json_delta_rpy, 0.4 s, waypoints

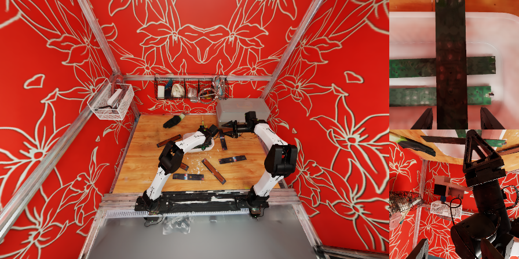R 393 -154 229, 17 93 -32, -98 12 -16, 54. L 394 -22 73, 44 4 -90, 11 -99 1, 48. Camera -106 68 851, 63 -3 -78, -3 -100 2

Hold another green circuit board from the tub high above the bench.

{"right": {"position": {"x": 0.2, "y": 0.4, "z": -0.1}, "rotation": {"roll": -0.2, "pitch": 0.1, "yaw": 0.6}, "grip": 0.59}, "left": {"position": {"x": -0.8, "y": 0.8, "z": -0.4}, "rotation": {"roll": 0.2, "pitch": 0.1, "yaw": 0.0}, "grip": 0.20}}
